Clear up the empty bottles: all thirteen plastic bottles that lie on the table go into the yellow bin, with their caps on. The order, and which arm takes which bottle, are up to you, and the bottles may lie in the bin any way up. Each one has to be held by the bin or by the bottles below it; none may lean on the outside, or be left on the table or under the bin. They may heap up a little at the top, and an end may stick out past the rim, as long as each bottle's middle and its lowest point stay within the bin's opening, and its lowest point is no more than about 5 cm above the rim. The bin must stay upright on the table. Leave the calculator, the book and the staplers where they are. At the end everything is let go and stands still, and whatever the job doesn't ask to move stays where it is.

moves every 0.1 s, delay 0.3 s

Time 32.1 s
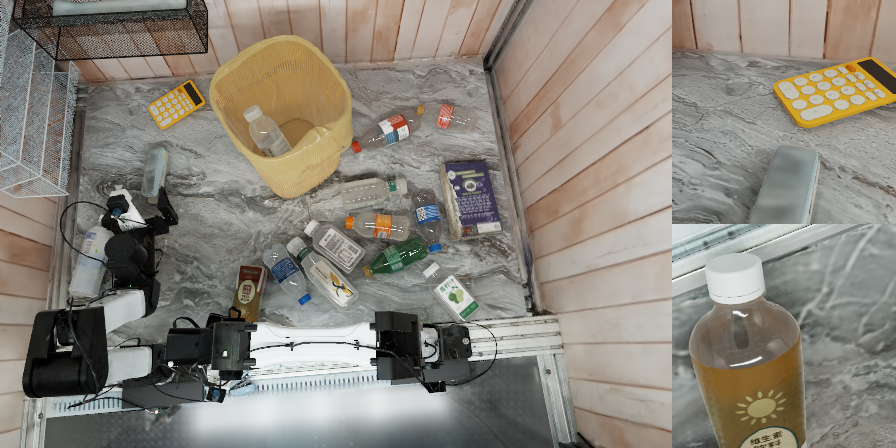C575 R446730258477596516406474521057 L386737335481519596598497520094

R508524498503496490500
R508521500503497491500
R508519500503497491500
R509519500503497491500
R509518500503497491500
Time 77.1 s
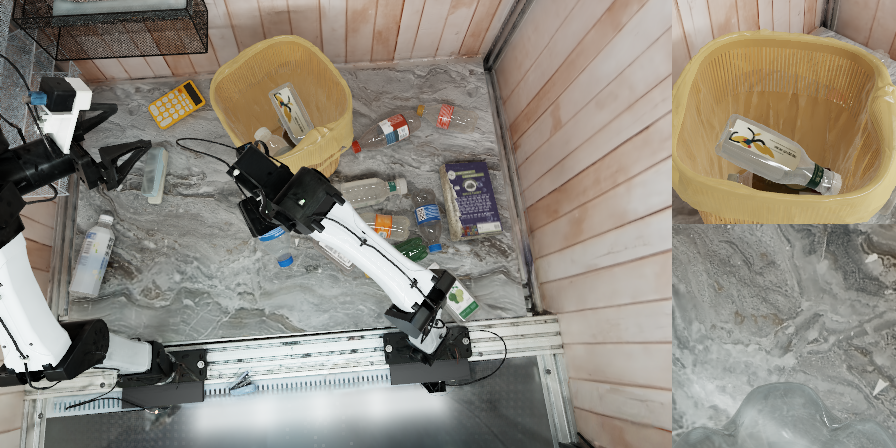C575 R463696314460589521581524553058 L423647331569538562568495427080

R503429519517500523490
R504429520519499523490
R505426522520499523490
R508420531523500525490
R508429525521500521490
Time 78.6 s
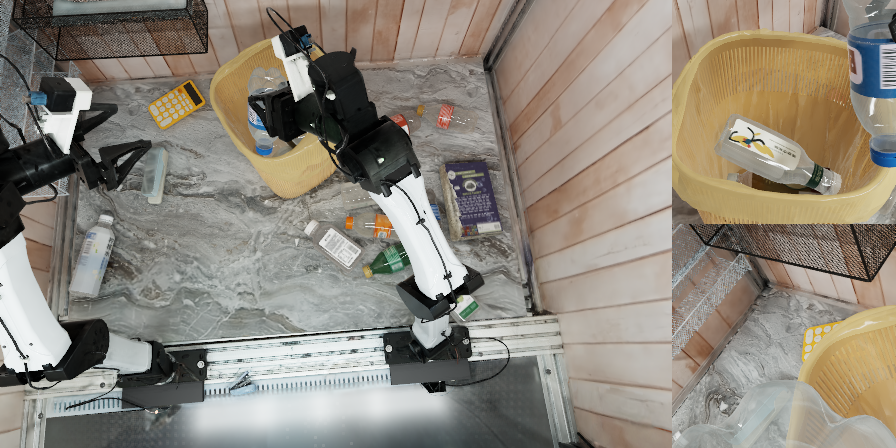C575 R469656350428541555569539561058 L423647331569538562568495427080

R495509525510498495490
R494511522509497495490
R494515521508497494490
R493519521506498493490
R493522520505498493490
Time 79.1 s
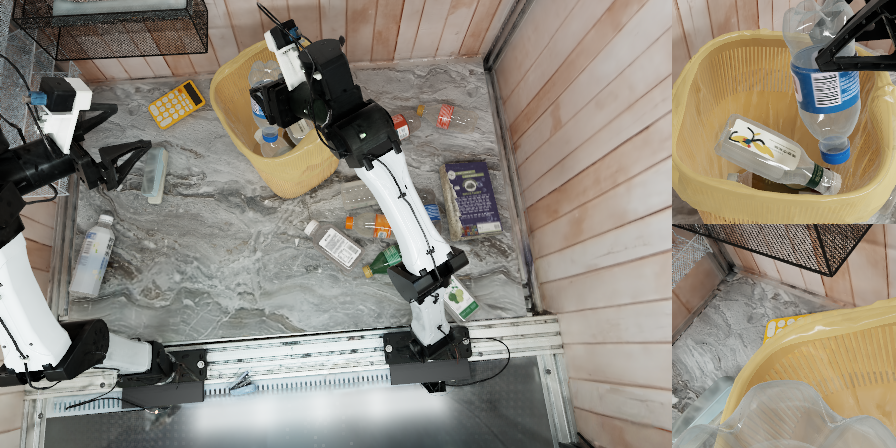C575 R466668360431547554571531564058 L423647331569538562568495427080

R493524519505498493490
R495523517505498493490
R495523515504498492490
R493526515504497492490
R492530513502497492490
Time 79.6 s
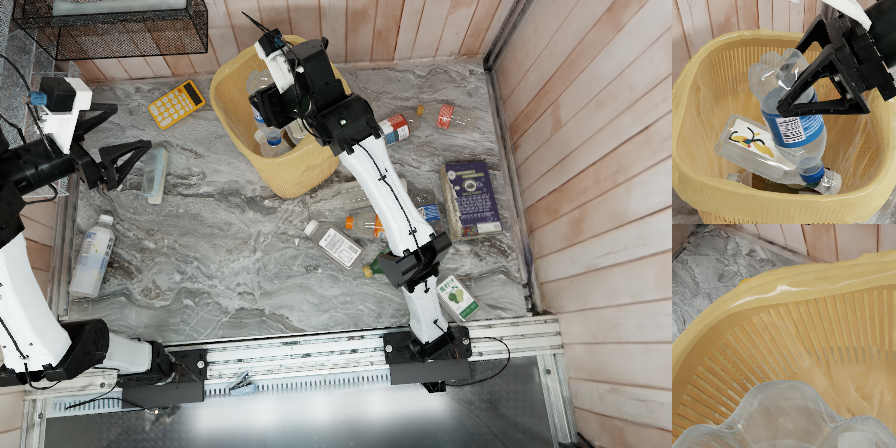C575 R463684366434557550571525565058 L423647331569538562568495427080

R492528510502496492490
R493527508502496492490
R494527507501496492490
R496514506503497495490
R497508505503497496490
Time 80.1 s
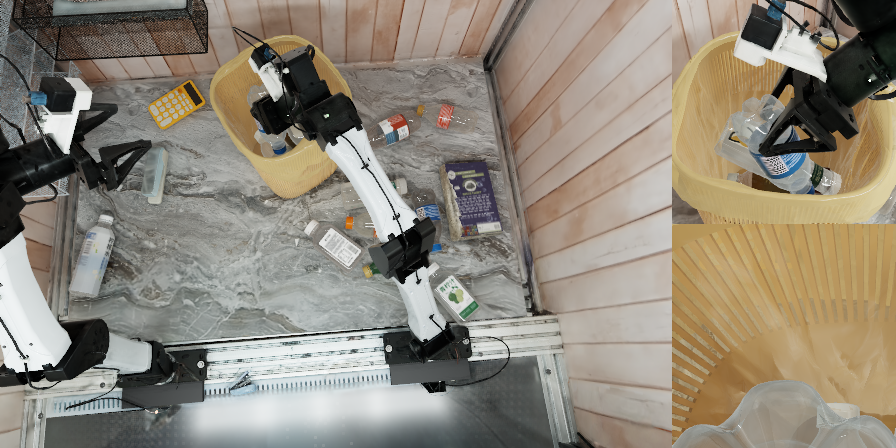C575 R460701369440567543571521567058 L423647331569538562568495427080

R497503504504498498490
R497504504503498498490
R497504504503498498490
R497505504503498498490
R498504504503498498490
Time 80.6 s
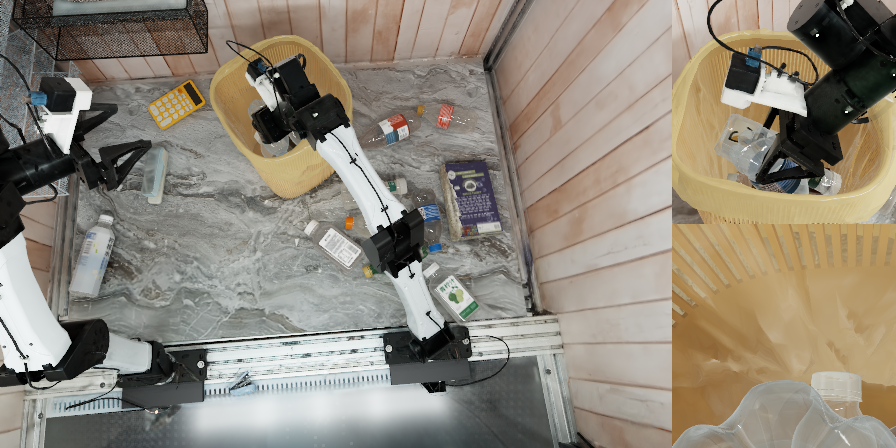C575 R459713369444574537571519568058 L423647331569538562568495427080

R498501504503499498490
R498502504503499498490
R498500504503499499490
R498497505504499500490
R498495505504499500490
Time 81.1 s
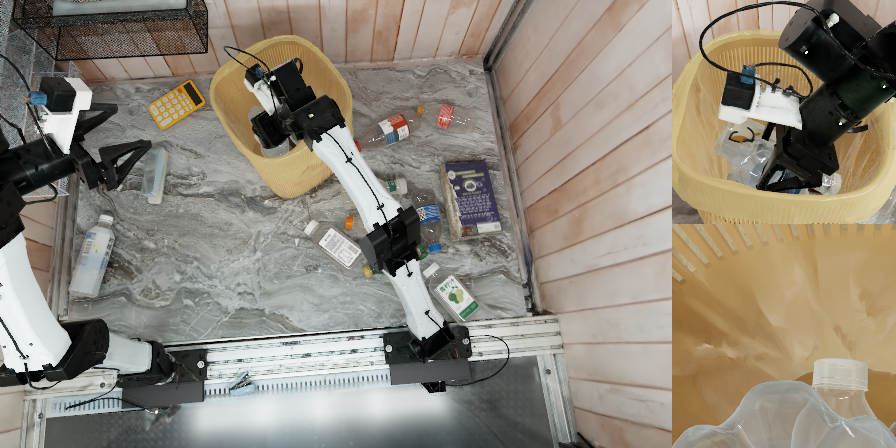C575 R458718368446577534570519569058 L423647331569538562568495427080

R498497505504499500490
R498496505504499500490
R499495505504499500490
R499494506504499500490
R499494506504499500490
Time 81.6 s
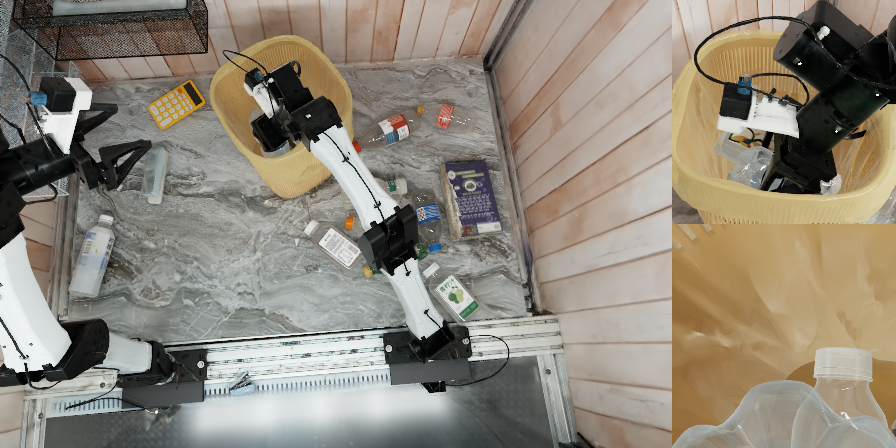C575 R458720368447579532570519569058 L423647331569538562568495427080

R499492506505499501490
R499488506506499501490
R499487506506499502490
R499487505505500502490
R499488504504500502490
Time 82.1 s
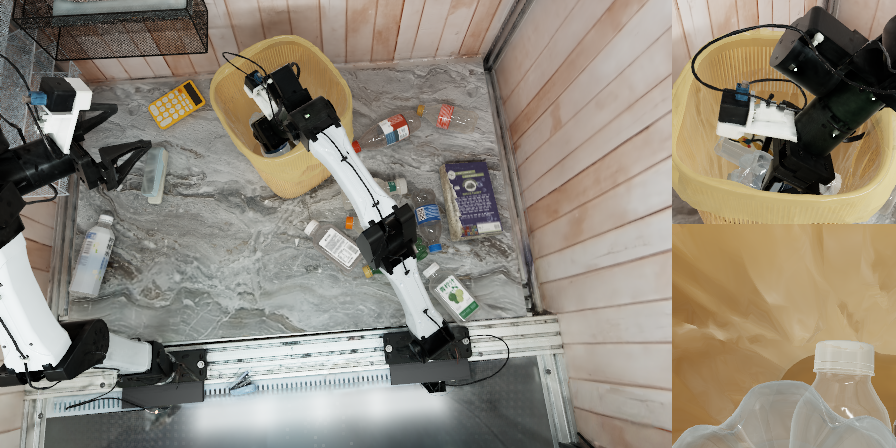C575 R458722368448580531570518569058 L423647331569538562568495427080

R500489503503500502490
R500490502
R500491501
R501492500
R501492500
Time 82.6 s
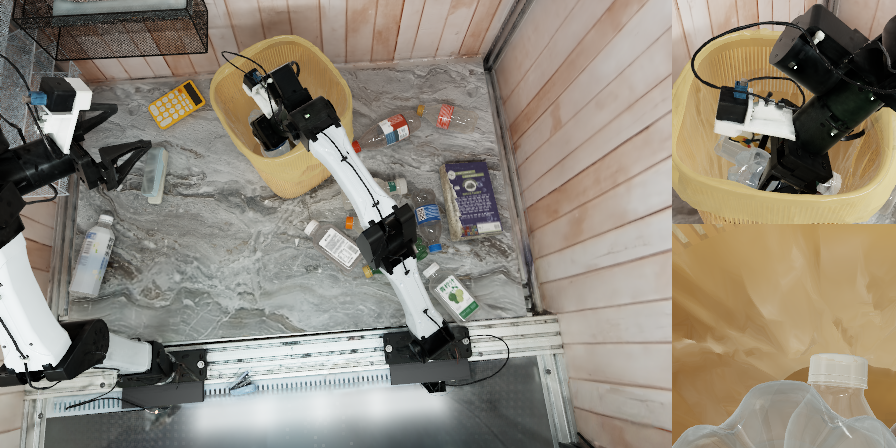C575 R457722369448578533569517570058 L423647331569538562568495427080

R501493500
R501494499
R501495499
R501497499
R500499499
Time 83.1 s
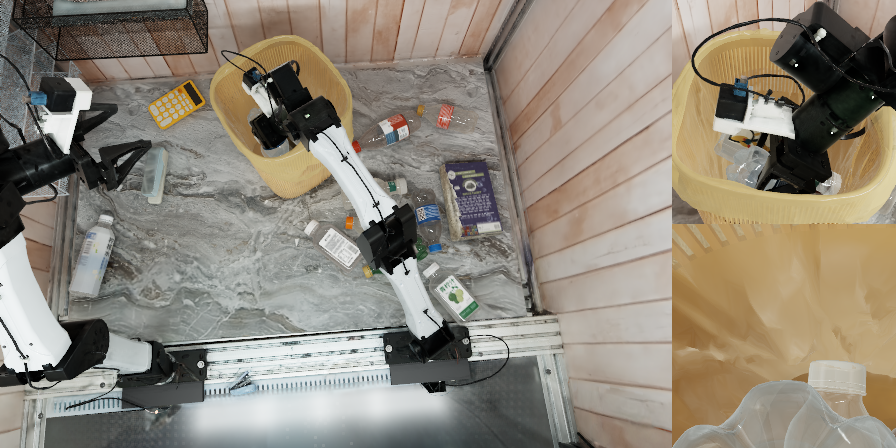C575 R457721369447578534569516570058 L423647331569538562568495427080

R499502499
R499503499
R500503499
R500503499
R500503499
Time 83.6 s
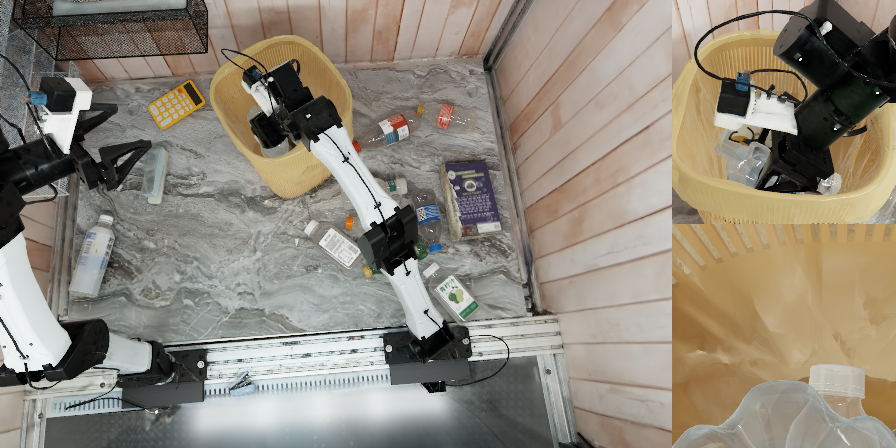C575 R457719369446577535569516571058 L423647331569538562568495427080

R500503499
R500503499499500499521
R500503499499500499521
R500503500499500499517
R501503500
R501505500
R500508500
R501497502501501501500
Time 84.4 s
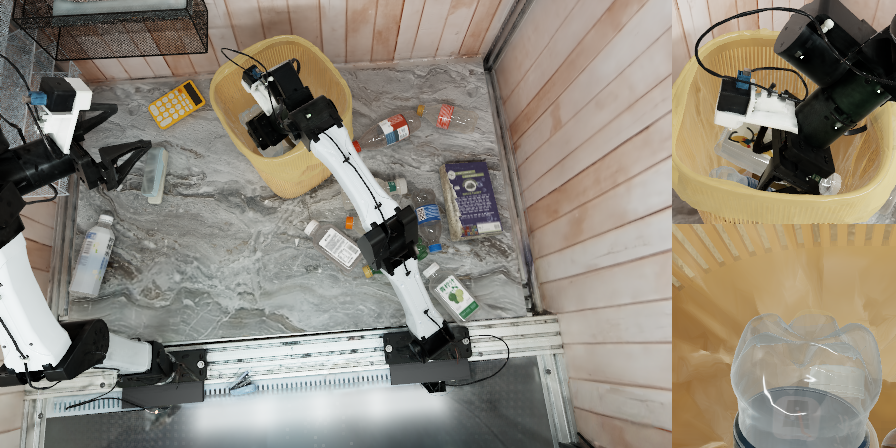C575 R457718369446576535569516571078 L423647331569538562568495427080

R502485505505502503500
R507472505507503503500
R511459503509503504500
R517448499510503503500
R524442496511504503500
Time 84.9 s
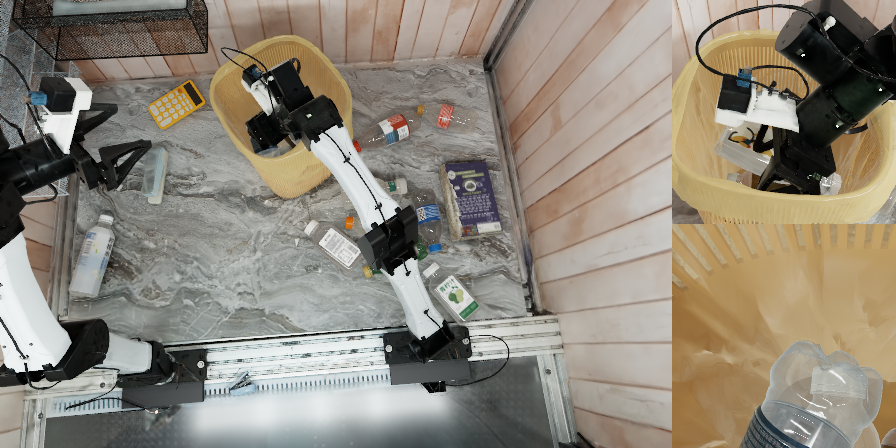C575 R457717369446576535569516571078 L423647331569538562568495427080

R529444492510504501500
R531450488509503499500
R532461484506502497500
R533472482504501495500
R535481479502500493500
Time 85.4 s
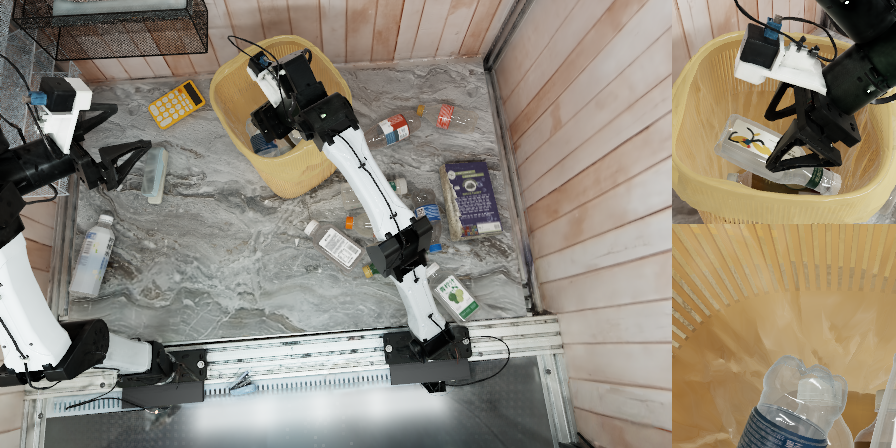C575 R463701368444570544570512570078 L423647331569538562568495427080

R536483477502500492500
R537484474502500492490
R538484473502500493490
R539488472501499493494
R539491472501499493500
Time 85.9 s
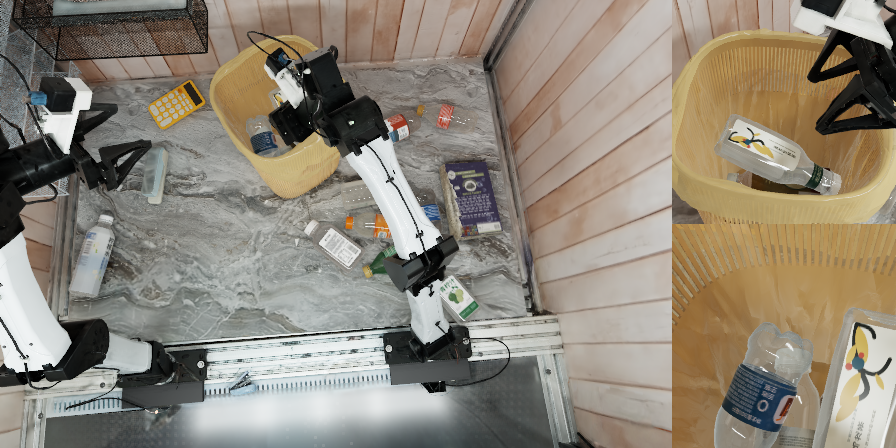C575 R474690361447571547571506570076 L423647331569538562568495427080

R538498471500498493500
R536503470499498493500
R536507471497498494500
R534510471497498495500
R533515471496497495500
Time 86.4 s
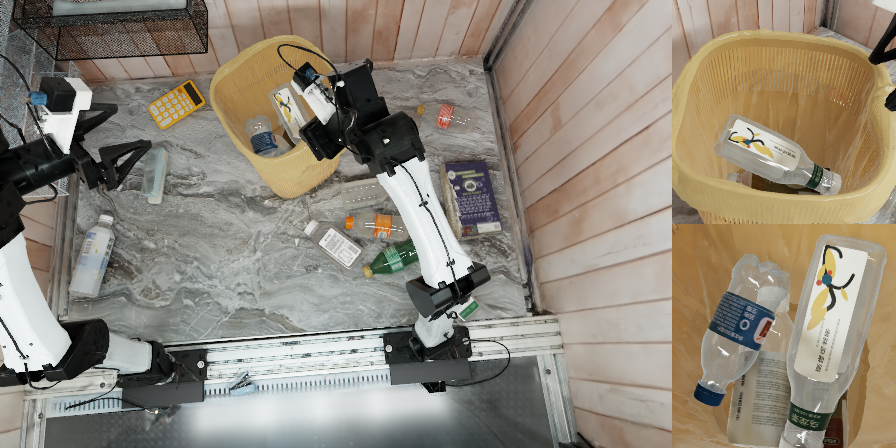C575 R490685349452575547570501571068 L423647331569538562568495427080

R532518470495497495500
R530519471495496496500
R529520472495497496500
R528522471495497496500
R528522471495496496500
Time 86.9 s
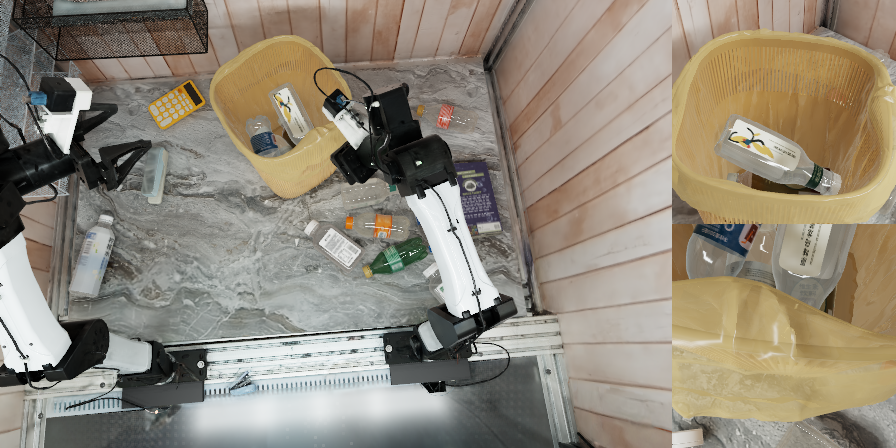C575 R503689340457579543570500571068 L423647331569538562568495427080

R528524471494496496500
R528524471494497497500
R527525471494497497500
R526526470494497497500
R526525470494497497500
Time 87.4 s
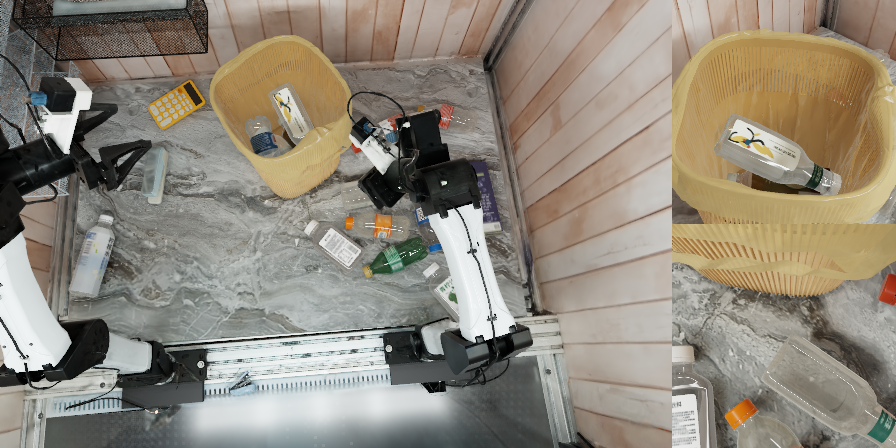C575 R516697330461584537570501571068 L423647331569538562568495427080

R525526470494497497500
R525527470494497496500
R525527469494496496500
R525527469494496496500
R525527469494497497500
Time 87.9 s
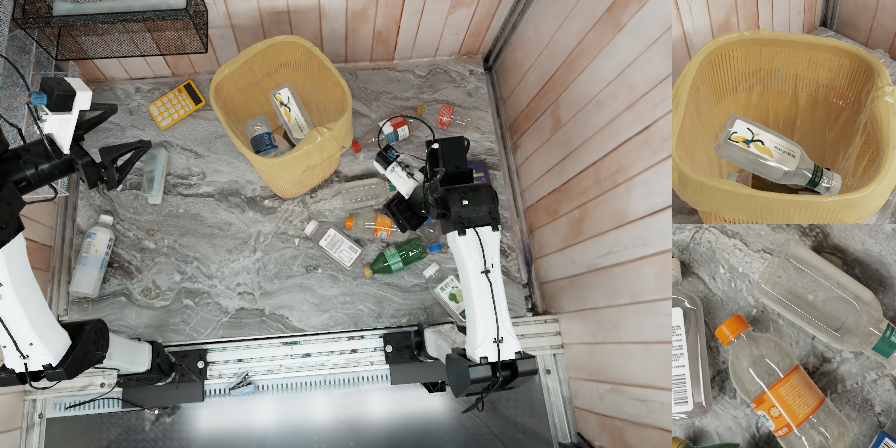C575 R528706320465588532571502571068 L423647331569538562568495427080

R525528468494497497500
R524528468494497497500
R523528468494497496500
R523528469494497496500
R523529468493497496500
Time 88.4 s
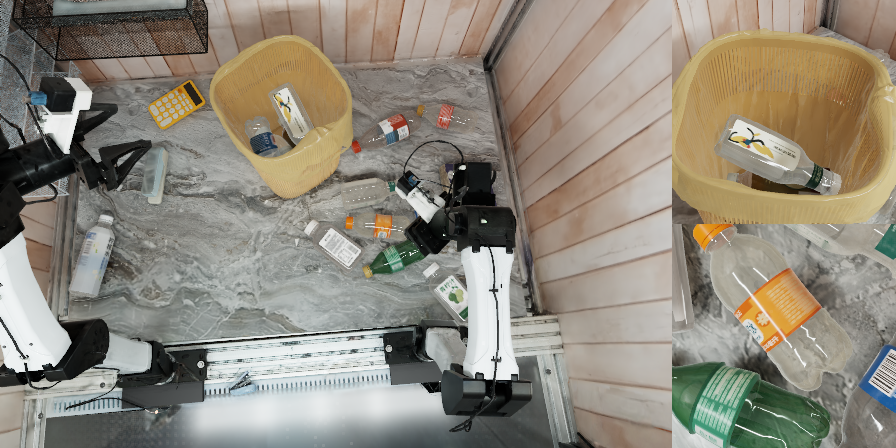C575 R540716310471592527572502570068 L423647331569538562568495427080

R525530468493497495500
R525530467493497495500
R524528468493497494500
R516521476495497496500
R513519478495498497500
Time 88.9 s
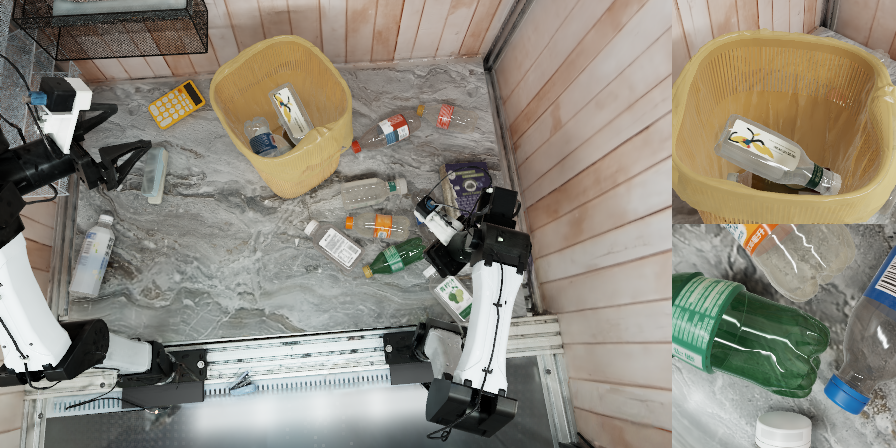C575 R551725301476594523573502568068 L423647331569538562568495427080

R511518479495499498500
R512519479494500498500
R508515482495500498500
R506514484495500499500
R504512485496500499500
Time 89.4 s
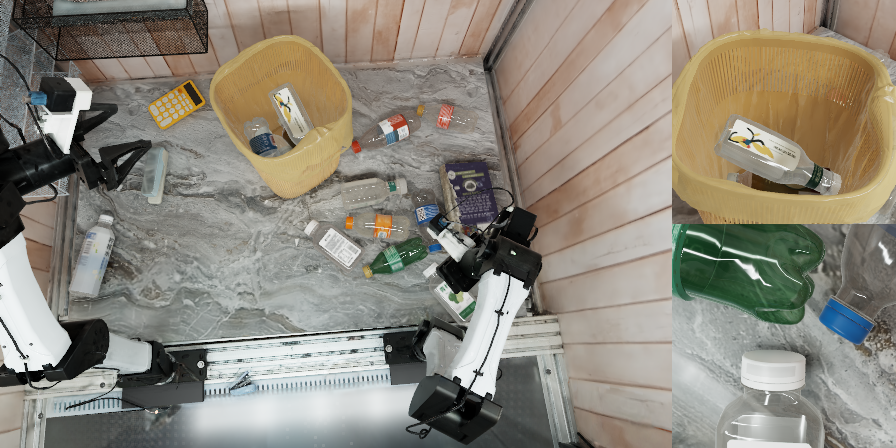C575 R558732294480596520575501566068 L423647331569538562568495427080

R504512486495501500500
R503512486495501500500
R501510488496500500500
R500511487496500501500
R500511487496501501500
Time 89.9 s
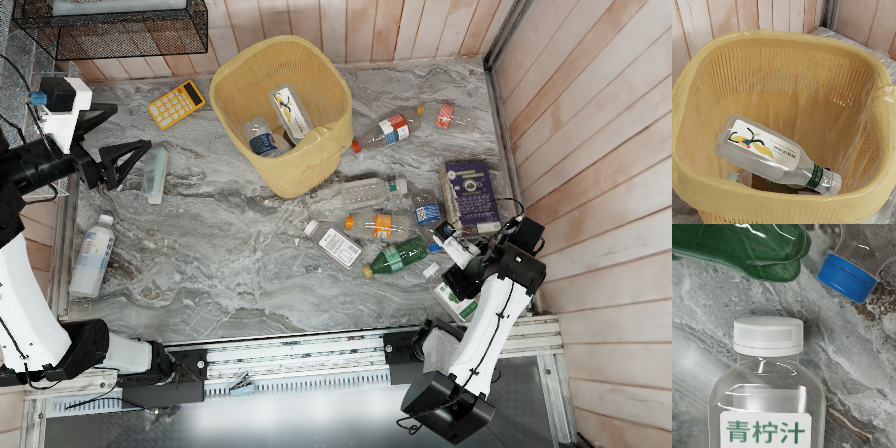C575 R562735290483597519577501564068 L423647331569538562568495427080

R500510487495502501500
R499509489496501501500
R498507491496500501500
R497507491496499501500
R496506491496499501500
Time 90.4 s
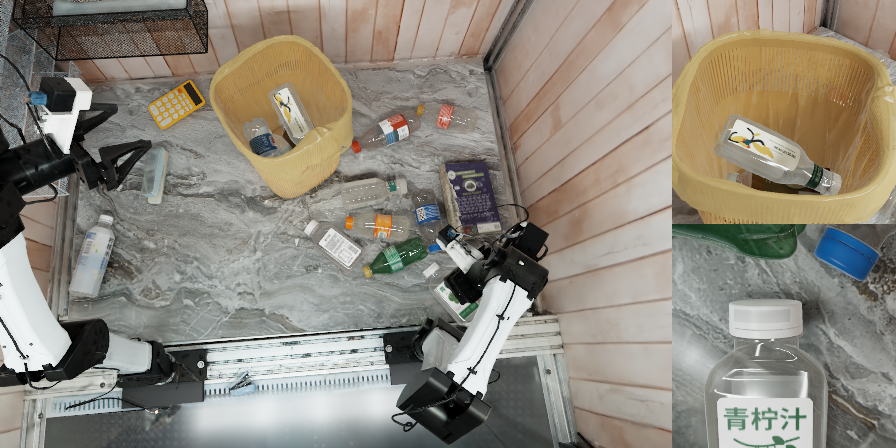C575 R563737289483597518578501562068 L423647331569538562568495427080

R496507491496499501500
R497505493497499501500
R497503494
R498501496
R498501497
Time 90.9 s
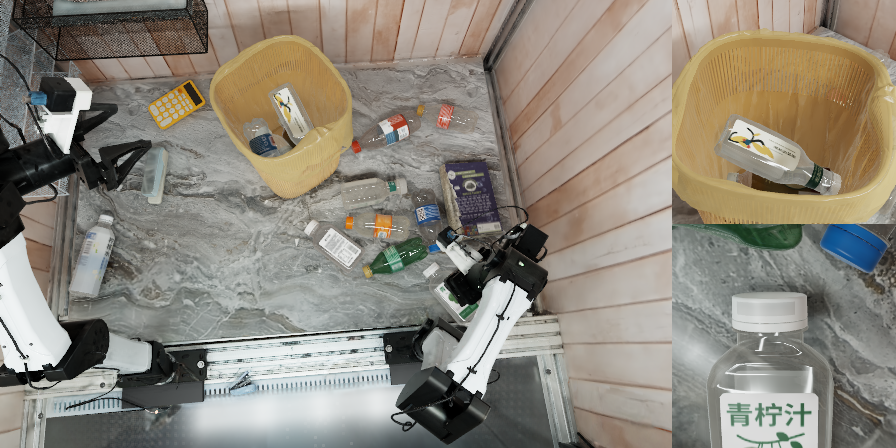C575 R563738288483597517578502563068 L423647331569538562568495427080

R499500498
hold
hold
hold
hold
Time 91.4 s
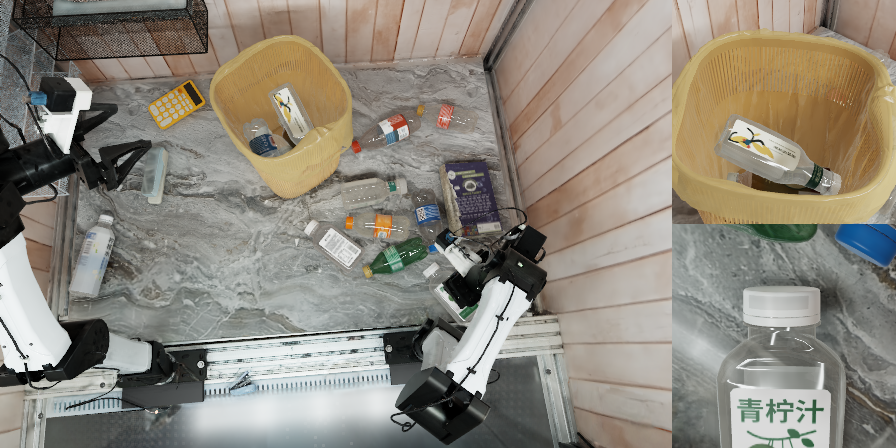C575 R563738286483597515577504563068 L423647331569538562568495427080

hold
R499505505498502498500
R499510510496504495500
R499514516495508492500
R503516522496512489500
R501519526498512487500
R497522529499510487500
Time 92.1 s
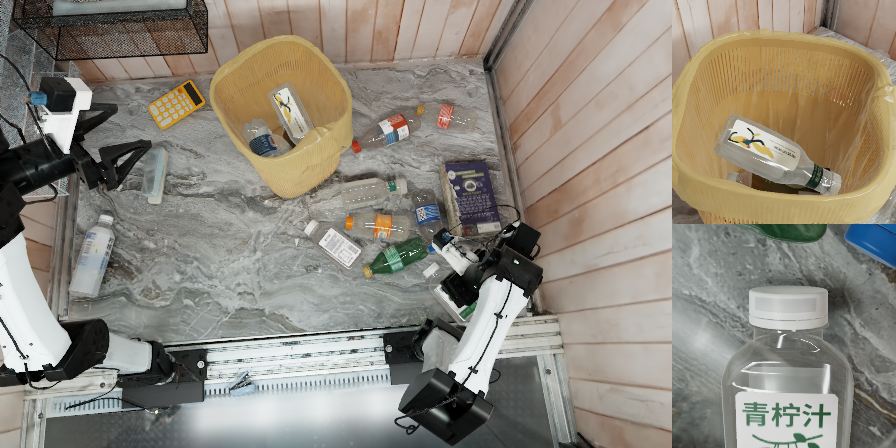C575 R561740287484598512577504564068 L423647331569538562568495427080

R493525530500506489500
R491526531501504491500
R493529525502502493500
R494530520503501495500
R497522515504501497500
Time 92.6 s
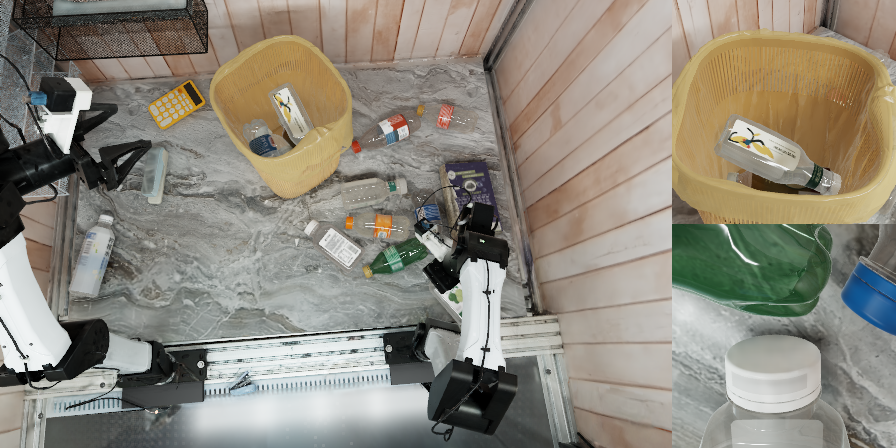C575 R557749294497600504578500562068 L423647331569538562568495427080

R500518511504502498500
R501515509504502499500
R501516505
R501513504501502499500
R500510505
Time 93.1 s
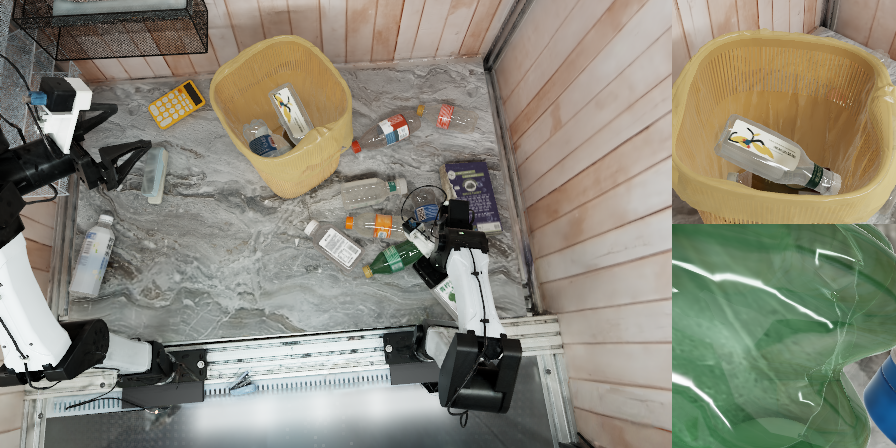C575 R555759296500600502577498564068 L423647331569538562568495427080

R500509505501502499500
R500509503
R500508502500501500500
R500507502
R500507501500501500500
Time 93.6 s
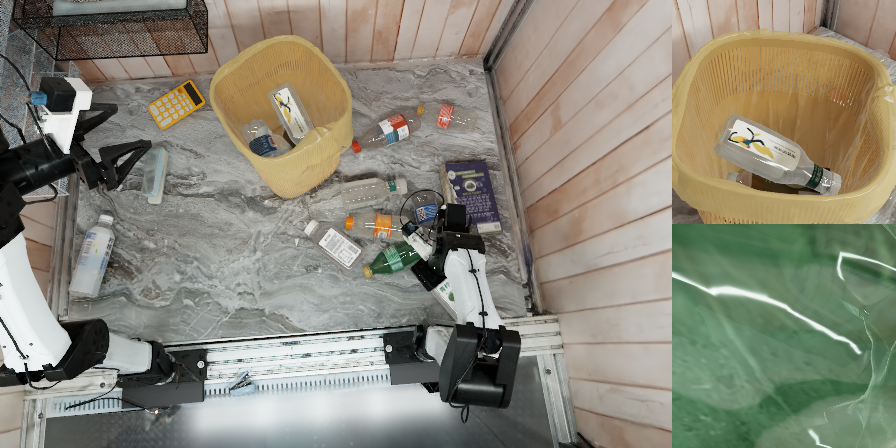C575 R554763295500600501577499563068 L423647331569538562568495427080

R500506501
R500504503500501500460
R500502504501501499460
R499502505501501499465
R500501505502501499477
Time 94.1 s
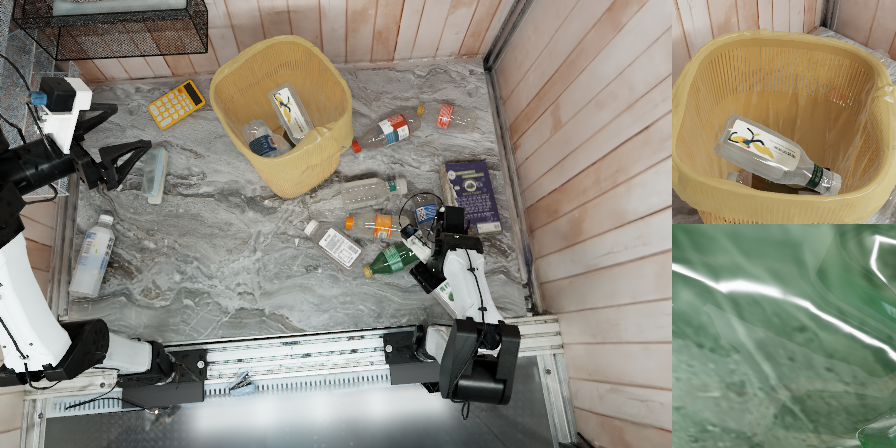C575 R554765294500600499577501563059 L423647331569538562568495427080

R500501505502501500477
R500501505501501499477
R500501504
R500501503
R500501503
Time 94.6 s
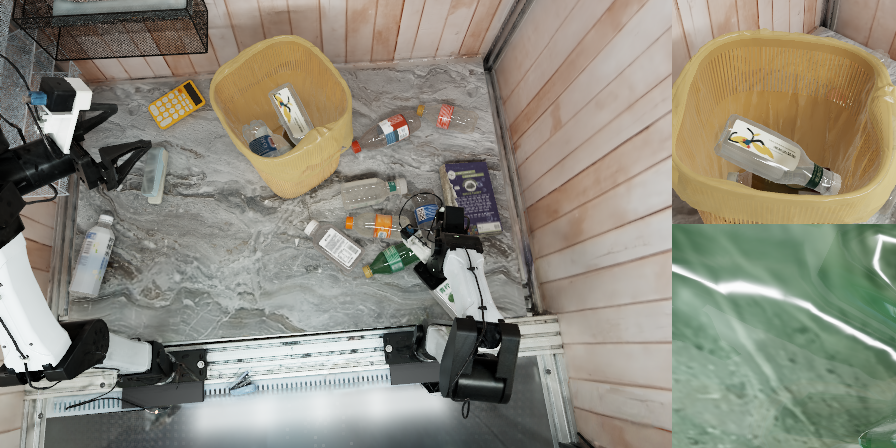C575 R554766294500600498578501563039 L423647331569538562568495427080

R500501503
R500501503
R500501503
R500501503
R500501503
R500486497499500501490
R499472491496500501490
R496456491496501502490
R492445490496502504490
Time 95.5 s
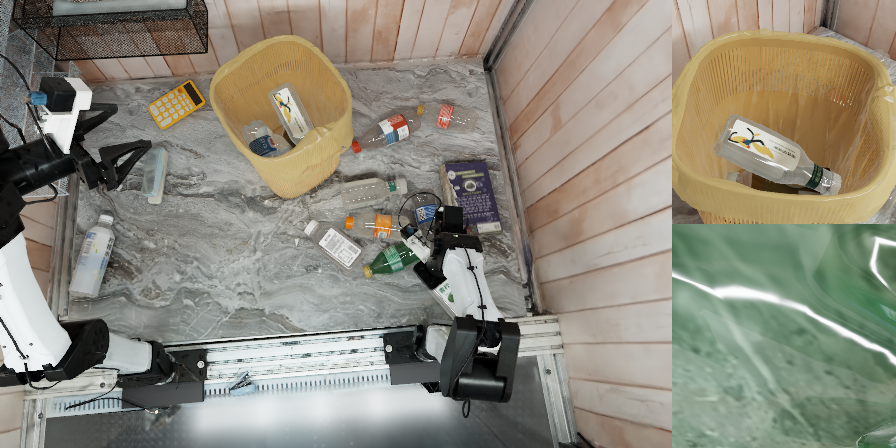C575 R554766294501600498578501562039 L423647331569538562568495427080

R486442497500503506490
R480443502503502507490
R475444509506502509490
R473445514509502510490
R471446517511502511490
